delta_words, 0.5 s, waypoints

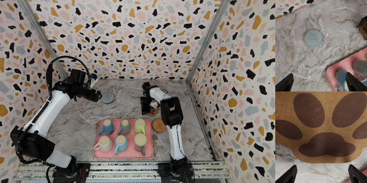R 63 863 557, -27 96 0, 6 2 -100, 91. L -259 628 509, 25 82 52, 91 -1 -42, 91. Camera 886, 2 76 65, 100 -2 0

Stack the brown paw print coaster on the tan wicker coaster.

R down 15 near 1 tipnear 1 cw 1 open 1 L right 0 open 1
